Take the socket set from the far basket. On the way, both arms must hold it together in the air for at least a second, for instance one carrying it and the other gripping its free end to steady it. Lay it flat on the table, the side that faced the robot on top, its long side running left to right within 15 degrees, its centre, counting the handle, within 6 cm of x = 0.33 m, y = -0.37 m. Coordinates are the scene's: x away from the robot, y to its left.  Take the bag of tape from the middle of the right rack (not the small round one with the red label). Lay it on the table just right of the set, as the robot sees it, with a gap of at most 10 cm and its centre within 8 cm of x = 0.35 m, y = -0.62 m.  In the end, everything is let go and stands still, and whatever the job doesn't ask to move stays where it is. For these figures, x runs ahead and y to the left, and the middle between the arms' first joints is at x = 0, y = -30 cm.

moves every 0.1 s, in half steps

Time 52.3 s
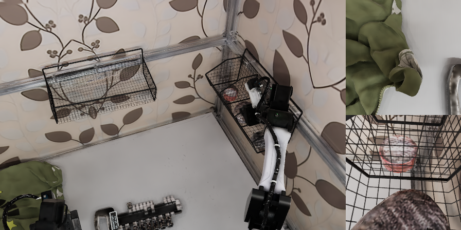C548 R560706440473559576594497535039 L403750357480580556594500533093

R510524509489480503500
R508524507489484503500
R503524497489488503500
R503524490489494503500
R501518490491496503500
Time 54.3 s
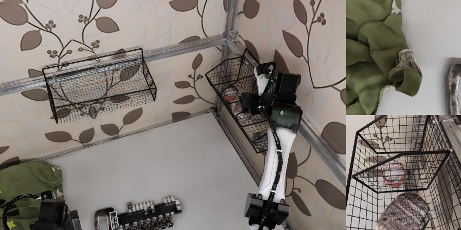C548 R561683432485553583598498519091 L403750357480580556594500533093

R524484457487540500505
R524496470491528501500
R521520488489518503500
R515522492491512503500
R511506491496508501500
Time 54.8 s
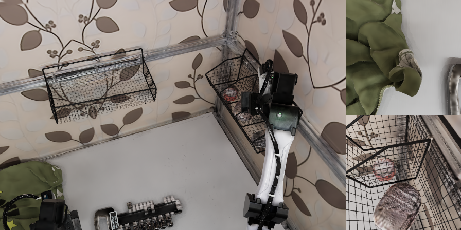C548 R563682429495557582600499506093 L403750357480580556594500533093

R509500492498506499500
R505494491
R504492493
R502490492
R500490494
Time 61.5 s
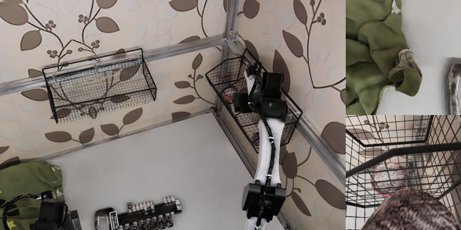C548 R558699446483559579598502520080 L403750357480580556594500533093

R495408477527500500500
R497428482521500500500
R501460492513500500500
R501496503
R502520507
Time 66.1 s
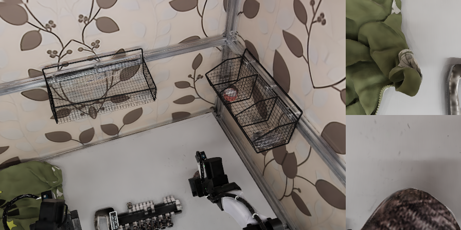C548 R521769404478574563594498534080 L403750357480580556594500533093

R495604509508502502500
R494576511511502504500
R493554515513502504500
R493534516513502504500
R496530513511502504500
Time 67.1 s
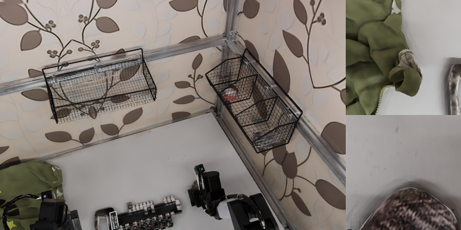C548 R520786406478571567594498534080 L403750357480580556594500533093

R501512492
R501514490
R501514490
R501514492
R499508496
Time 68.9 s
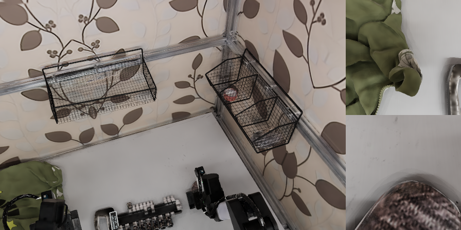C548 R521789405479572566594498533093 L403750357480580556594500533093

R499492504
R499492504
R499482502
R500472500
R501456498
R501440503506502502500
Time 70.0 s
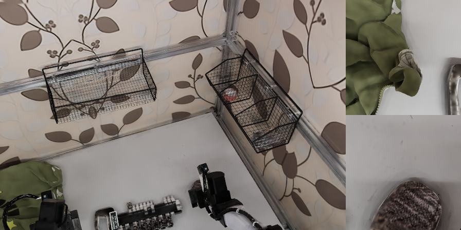C548 R522770398475566571594498534093 L403750357480580556594500533093

R521406454518502508500
R521428454513502506500
R519444460509502505500
R512470477
R508486490
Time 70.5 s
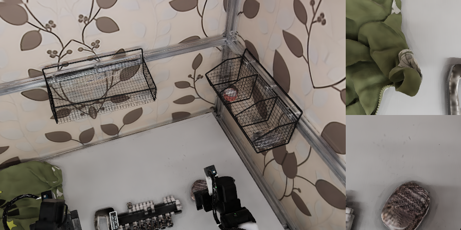C548 R525758391473559576594498534093 L403750357480580556594500533093

R504492501
R503486505
R501482509508502502500
R503480511508502502500
R503480511508502502500
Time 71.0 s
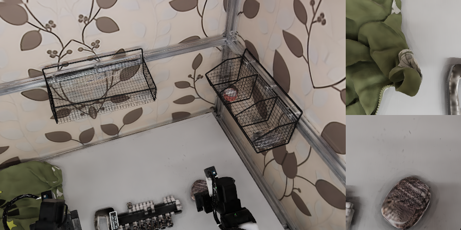C548 R525759390474561575594499534093 L403750357480580556594500533093

R501480511508502502500
R497480510508502502500
R497482510508500502500
R499482508508500502500
R500486506506502502500
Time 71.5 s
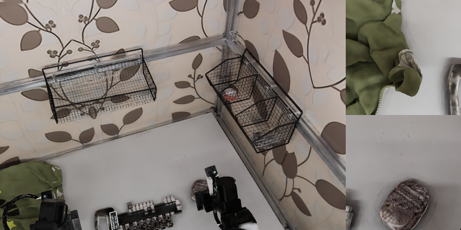C548 R525758391474559576594499534093 L403750357480580556594500533093

R499488504
R499494502
hold
hold
hold
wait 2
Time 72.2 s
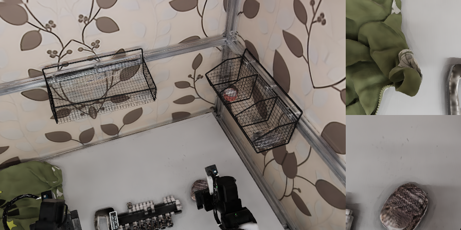C548 R525757391474558577594499533093 L403750357480580556594500533093

hold
hold
hold
hold
hold
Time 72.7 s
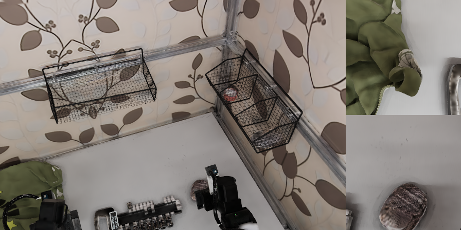C548 R526757391474558577594499533093 L403750357480580556594500533093

hold
hold
hold
hold
hold
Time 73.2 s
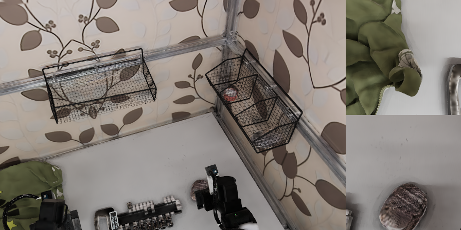C548 R526757391474558577594499533093 L403750357480580556594500533093

done
